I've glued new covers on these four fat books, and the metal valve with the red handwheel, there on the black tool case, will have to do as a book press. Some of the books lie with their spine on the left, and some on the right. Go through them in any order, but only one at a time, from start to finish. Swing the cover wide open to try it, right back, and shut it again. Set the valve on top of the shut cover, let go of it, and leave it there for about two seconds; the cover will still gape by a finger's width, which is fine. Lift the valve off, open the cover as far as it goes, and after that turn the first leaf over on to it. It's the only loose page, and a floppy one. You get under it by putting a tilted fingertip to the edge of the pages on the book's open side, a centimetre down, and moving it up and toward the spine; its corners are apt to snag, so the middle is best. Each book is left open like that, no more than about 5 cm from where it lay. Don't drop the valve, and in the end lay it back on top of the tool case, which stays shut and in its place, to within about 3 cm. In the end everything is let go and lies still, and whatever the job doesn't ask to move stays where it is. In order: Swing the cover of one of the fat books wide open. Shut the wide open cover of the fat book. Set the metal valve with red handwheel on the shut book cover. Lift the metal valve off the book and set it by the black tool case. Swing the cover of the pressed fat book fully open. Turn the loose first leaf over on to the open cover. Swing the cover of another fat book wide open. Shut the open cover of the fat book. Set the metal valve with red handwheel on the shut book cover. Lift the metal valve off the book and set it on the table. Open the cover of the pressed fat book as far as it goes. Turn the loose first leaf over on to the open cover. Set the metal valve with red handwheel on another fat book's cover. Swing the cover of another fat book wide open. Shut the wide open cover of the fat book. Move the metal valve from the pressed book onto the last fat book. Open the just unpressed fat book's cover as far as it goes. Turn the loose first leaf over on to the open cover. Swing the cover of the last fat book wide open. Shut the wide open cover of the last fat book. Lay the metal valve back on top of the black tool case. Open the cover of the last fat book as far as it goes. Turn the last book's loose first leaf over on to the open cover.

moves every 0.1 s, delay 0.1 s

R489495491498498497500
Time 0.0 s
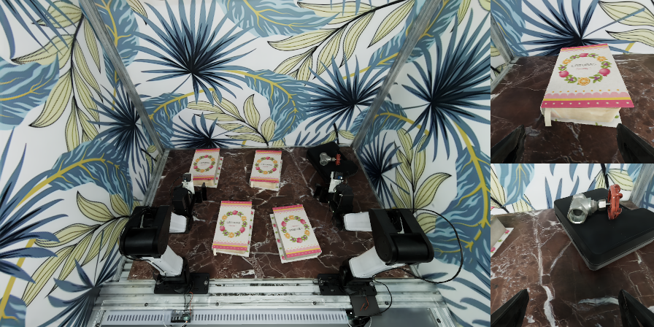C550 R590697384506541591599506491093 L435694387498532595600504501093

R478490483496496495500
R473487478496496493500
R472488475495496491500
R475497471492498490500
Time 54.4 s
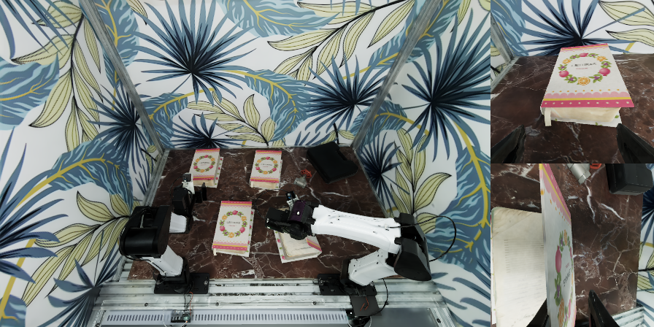C550 R553679332534582546589456512032 L435694386498532595600503501093

R514490499483497521500
R512491500484496521500
R510493502486495521500
R508494503488494522500
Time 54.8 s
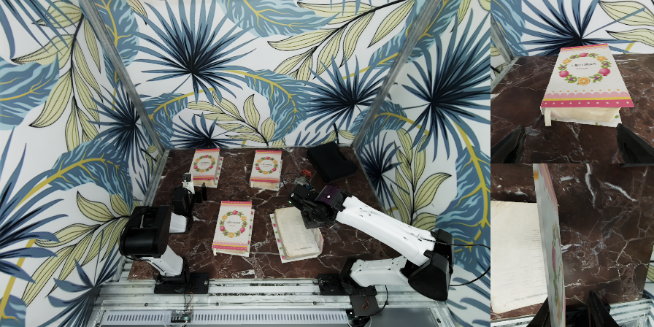C550 R564676332523593530595473513032 L435694386498532595600503501093

R506494504491493522500
R506495506493492522500
R506498507495491523500
R506501509496491523500
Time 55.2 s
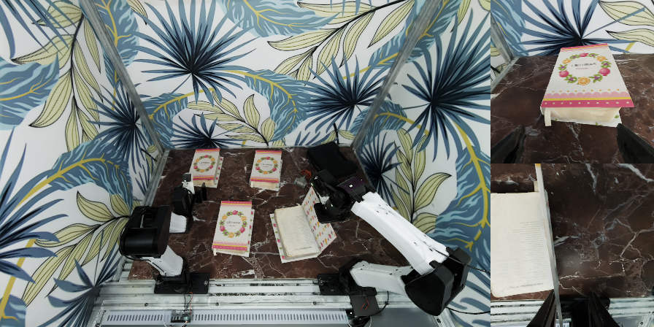C550 R572676333510598516599488512032 L435694386498532595600503501093

R506504509498490523500
R506506511500490524500
R507510513502490524500
R507512516503490525500
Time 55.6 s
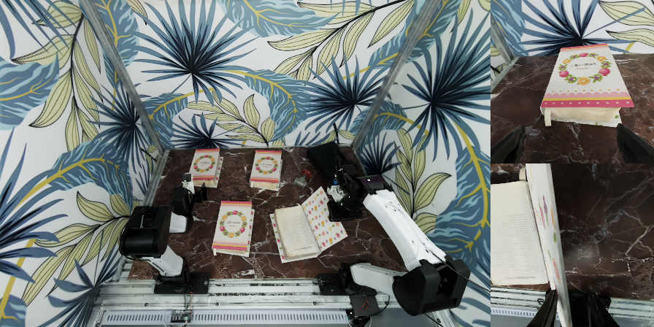C550 R581679332494600506599505510032 L435694386498532595600503501093

R507517518505490526500
R508520520508490527500
R507525520512492528500
R507528522515493529500
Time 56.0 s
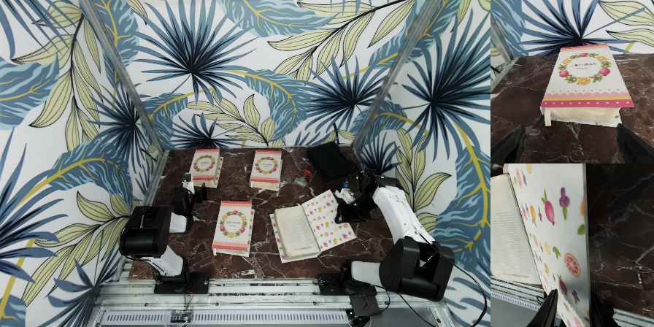C550 R588687333473596499596527508032 L435694386498532595600503501093

R502525522517495526509
R498521523519496522509
R499508523520497516508
R502497523519498513500
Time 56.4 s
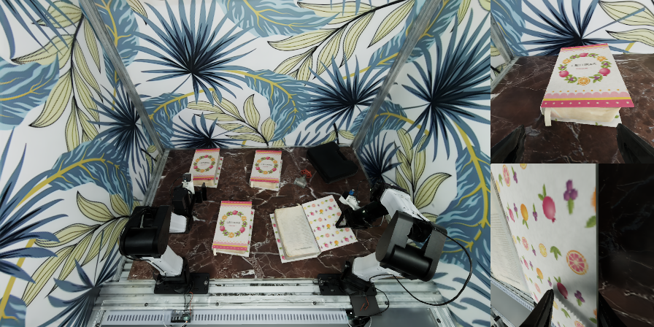C550 R592698333453588501588547508041 L435694386498532595600503501093

R509481522516499510500
R515469520514499507500
R510447518513498499500
R501432513512498494500
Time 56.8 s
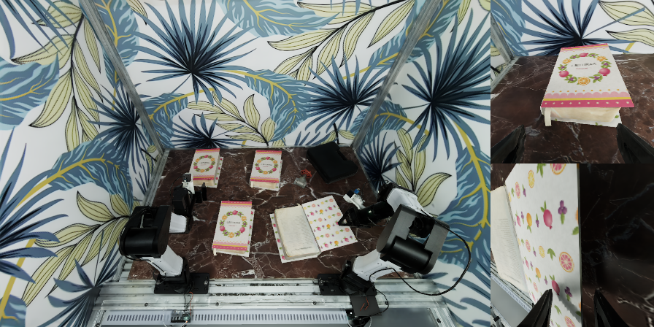C550 R596696336448585507585551511043 L435694386498532595600503501093

R482444512513497488500
R468462513513497483500
R458484513513498482500
R460495517513501482500
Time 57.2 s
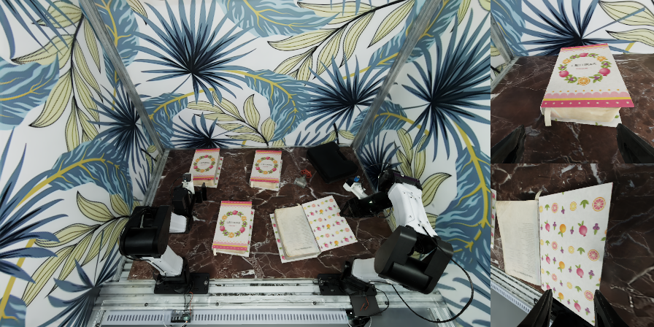C550 R590681338461591512590536524043 L435694386498532595600503501093

R476498520512505487500
R477497523515507487510
R473497523517507486510
R462496520519503484511
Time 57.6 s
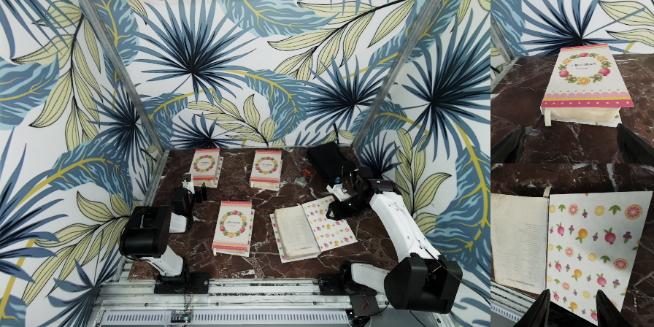C550 R579683338477596515594518529050 L435694386498532595600503501093

R460493520521504485506
R462493519521506486511
R461494517522507486508
R472493517518509492500
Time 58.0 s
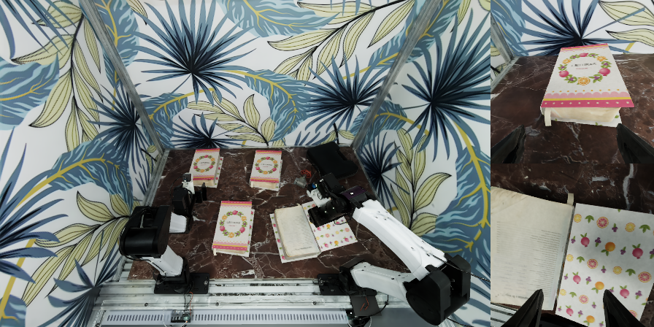C550 R565684337496597525592494538064 L435694386498532595600503501093

R471496515518509492508
R468495513519508492508
R464494510518504494505
R461494508519504494509
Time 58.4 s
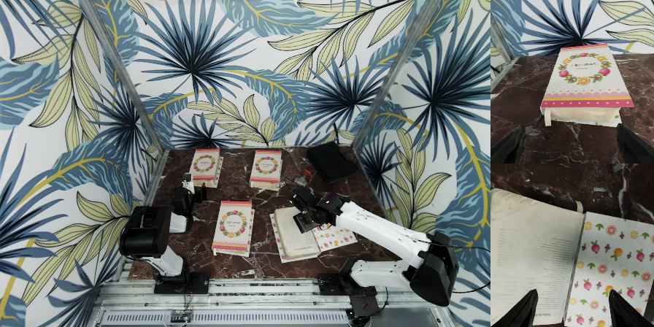C550 R557687335513593536589473538074 L435694386498532595600503501093

R459492508520505494509
R462492507518504496505
R463496502518504494508
R468498500519504493508
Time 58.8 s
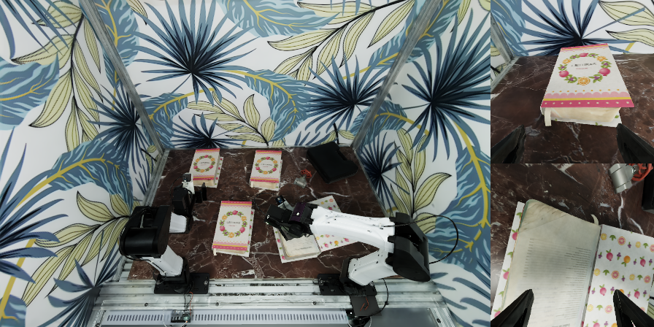C550 R546689334524584548582456536084 L435694386498532595600503501093

R472497501516504495500
R477500499516503495500
R483500499515504495500
R483501498515503495500
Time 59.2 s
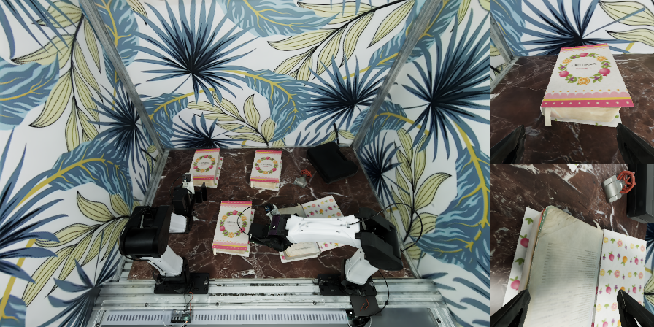C550 R539692332535573558575441529090 L435694386498532595600503501093

R485501498511502498500
R491500499510502499500
R493499500509502500500
R493501499509502499500
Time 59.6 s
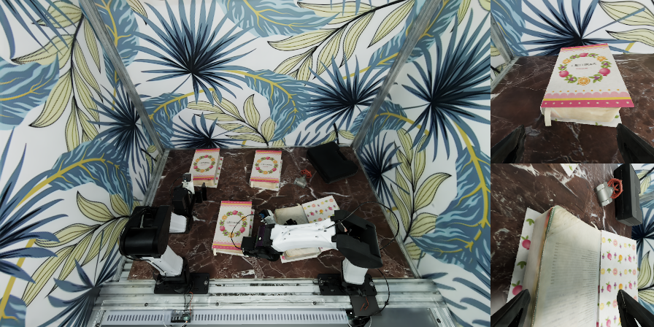C550 R537695331541564565569432523090 L435694386498532595600503501093

R493503499508501499500
R494502499507501499500
R494502499507501499500
R494502499506501499500
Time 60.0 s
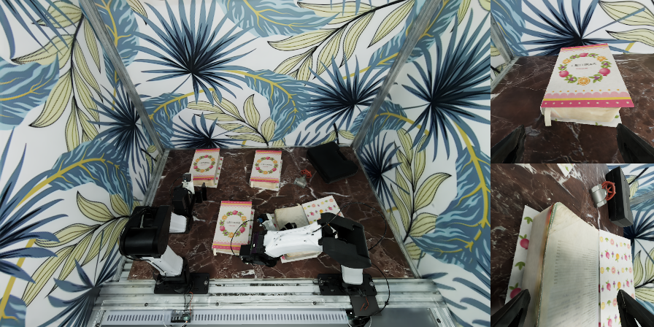C550 R537697330545557569565426518090 L435694386498532595600503501093

R494500500505501501500
R494498501503501503500
R494496501502501504500
R494496501502501503500
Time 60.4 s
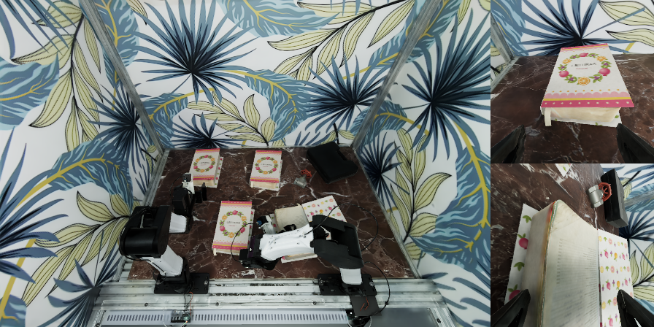C550 R537698329547553571563424516090 L435694386498532595600503501093

R494496501501501503500
R494497501501500503500
R495498500
R497499500
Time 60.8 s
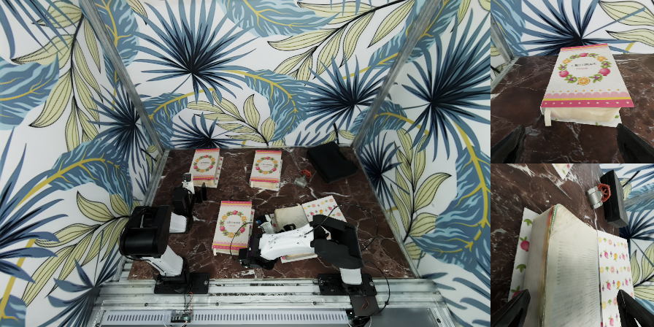C550 R536697330547553571564425515090 L435694386498532595600503501093

R498499500
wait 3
R503500503500502500500
R507499507499503498500
R510498509499504498500
R511496509499504497500
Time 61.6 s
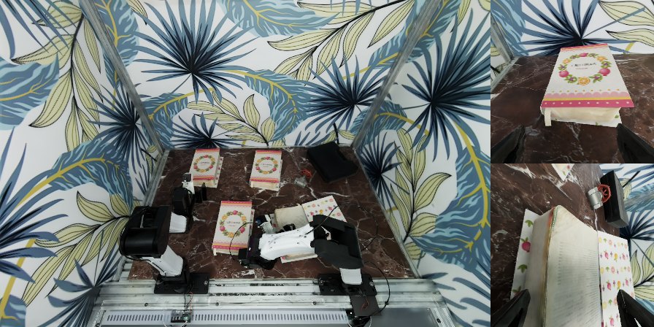C550 R536697330547553571565425514090 L435694386498532595600503501093

R511493508498504497500
R509491506498503496500
R509488506498502496500
R510487506498502496500
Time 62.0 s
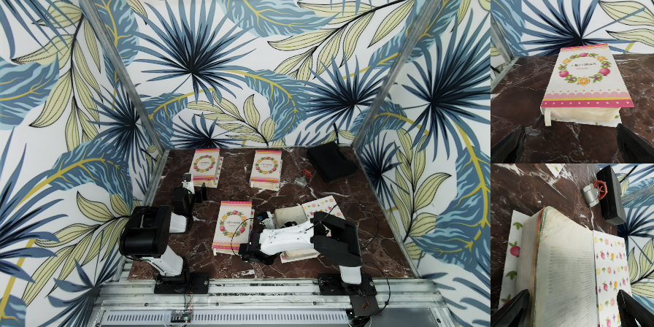C550 R538696332550553569564424512090 L435694386498532595600503501093

R515481505498501498500
R518475504
R526467503499499502500
R535464503499498502500
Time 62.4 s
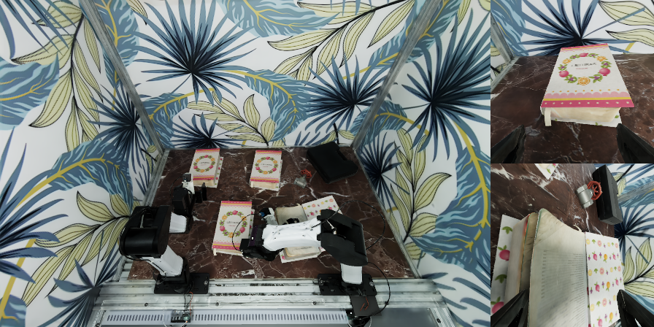C550 R540691333550554568565425511090 L435694386498532595600503501093

R544465504497498503500
R548466505497498503500
R549474507495500502500
R547482507494500501500
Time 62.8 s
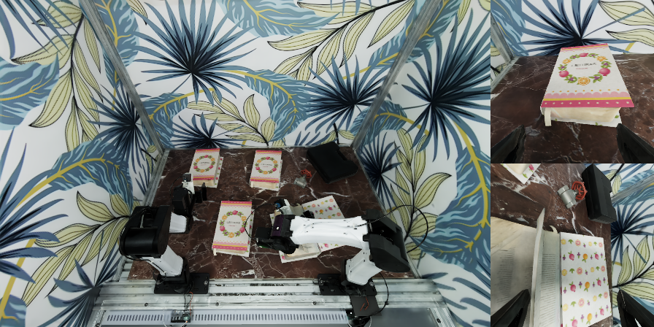C550 R552679335545558568572431511090 L435694386498532595600503501093

R537491506493500499500
R535496506492500499500
R535498506491500501500
R529501505492500502500
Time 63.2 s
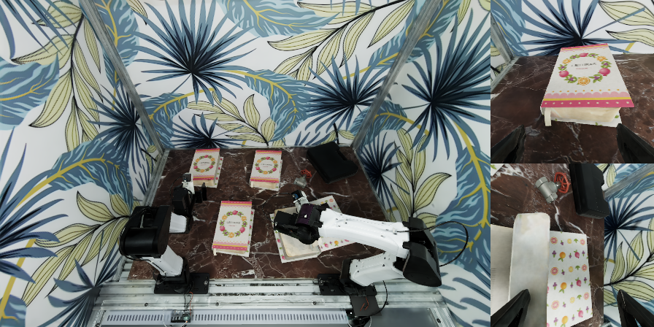C550 R565673338547561564573433511090 L435694386498532595600503501093

R529504504492500503500
R529509505490500503500
R534515507489501504500
R534517508489501505500
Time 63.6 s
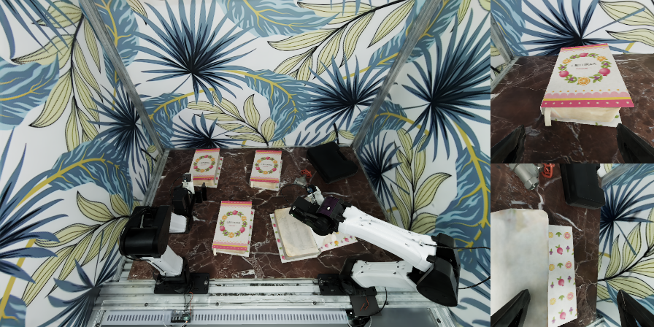C550 R578672339550566557575435510090 L435694386498532595600503501093

R517515507492497505500
R511513509492496505500
R509512510493496506500
R513511510494499506500
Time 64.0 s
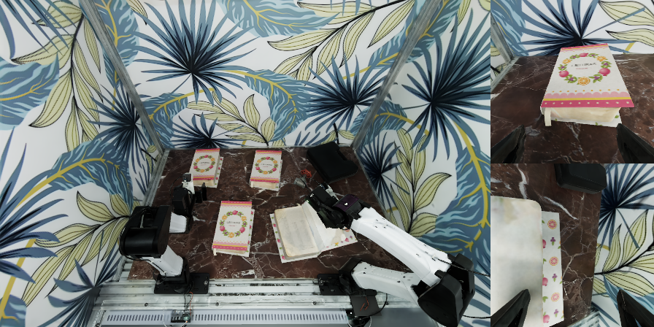C550 R589675340551571548576436513090 L435694386498532595600503501093

R507494508495498506500
R498478507496497506500
R494478507498497506500
R494487505499497505500
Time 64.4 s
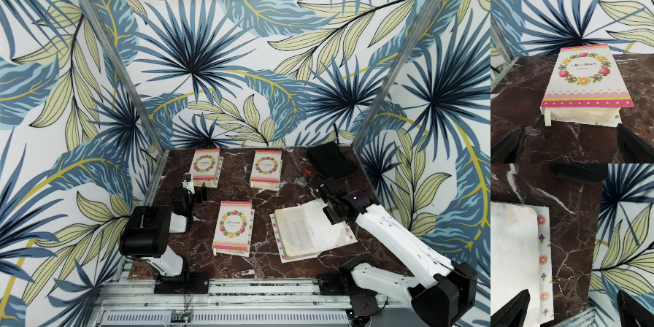C550 R593671342551574544578439514090 L435694386498532595600503501093

R496502500497498503500
R496504501498498503500
R495503503500498503500
R495502504501498504500
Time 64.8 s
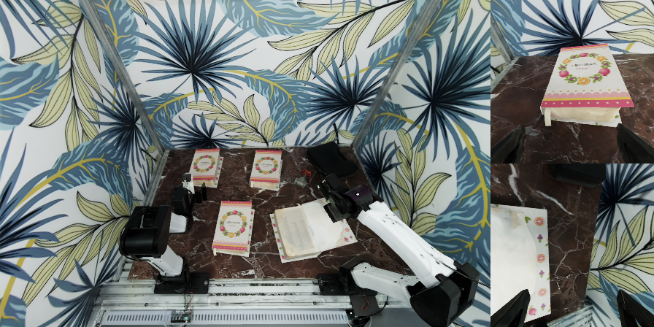C550 R593669341550575542578439516090 L435694386498532595600503501093

R496502504501499504500
R497501504501499503500
R498500503
R498500502
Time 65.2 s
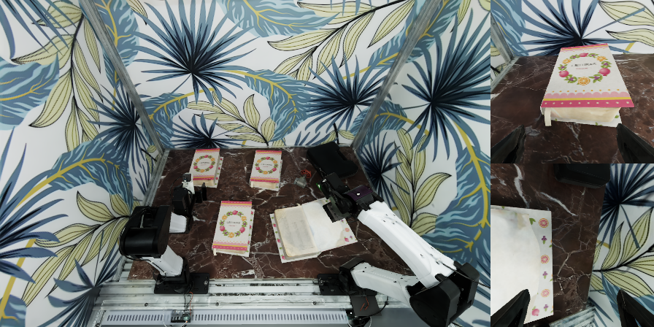C550 R592670342548577542579441517090 L435694386498532595600503501093

hold
hold
hold
hold
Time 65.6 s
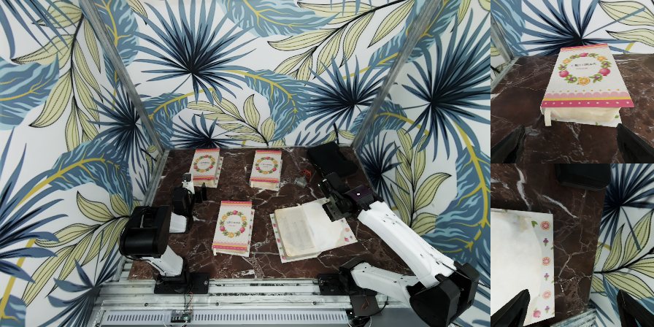C550 R591670343547577543580442517090 L435694386498532595600503501093

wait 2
L511492501498499508500
L521485501496499515500
L529479504495498522485
L527477507495496525485
L521489507492493528477
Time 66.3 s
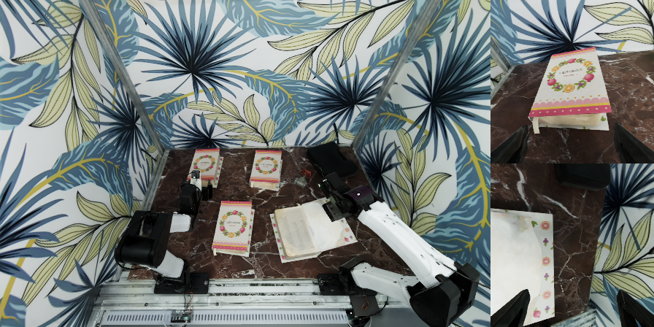C550 R591670343547577543580442517090 L444689388497532595599515498083

L517498507490492529484
L515503509489492530477
L513508511489492531485
L510513513488492531478
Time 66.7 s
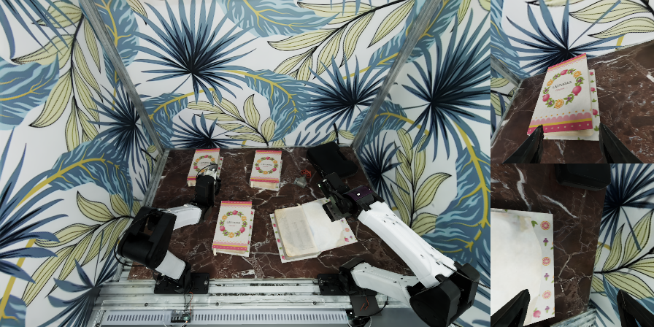C550 R591670342547577543580442517090 L454684392487535593593538499053

L508515514489492531486
L504517515490493530490
L501518514491494528500
L498515511493495523500
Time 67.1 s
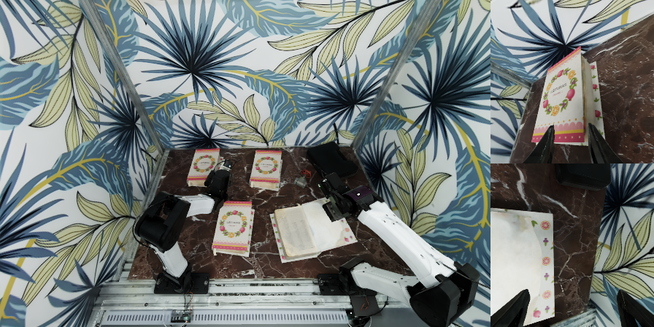C550 R591670342547577543580442517090 L459688398473538589579561498034

L496512509494496519500
L496509508496497515500
L497508508497497513500
L498508507497498511500
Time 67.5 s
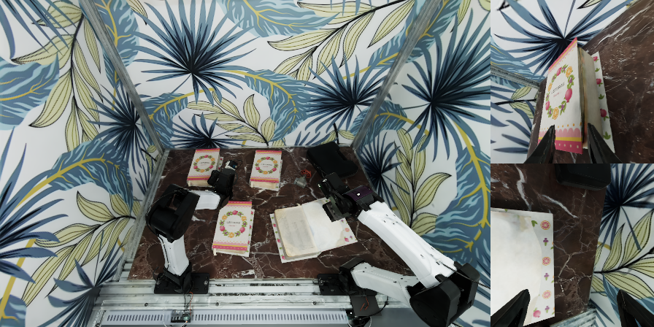C550 R591670342547577543580442517090 L459693401465538586568573495033

L498506507498498509500
L499504507499498508500
L499504508499498508500
L499503507500498507500
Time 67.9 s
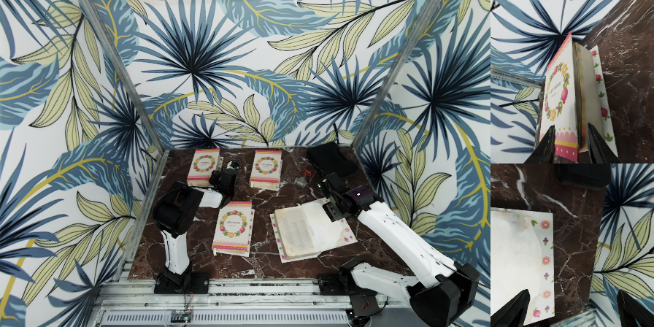C550 R592670342547577543580442517090 L459696403462538584562578493033

L499501505500498505500
L499499503501498503500
L499498503
L499498502
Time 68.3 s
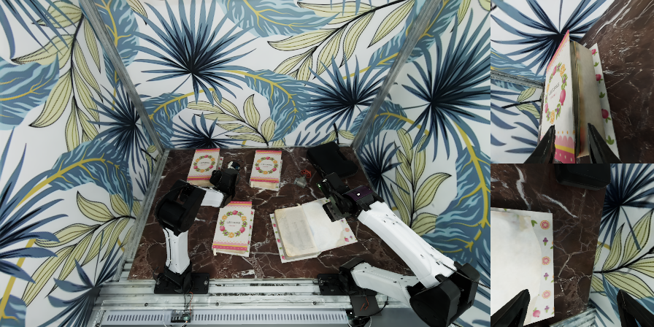C550 R592670342547577543580442517090 L458696404460537584559580492033

L499499502
hold
hold
hold
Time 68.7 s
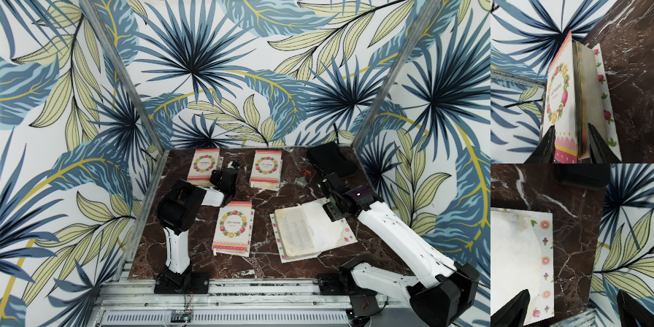C550 R592670342547577543579442517090 L458696404459536584558581494033

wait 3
L496500501499500500500
L490500503499498501500
L485501503
L483501503499497501500
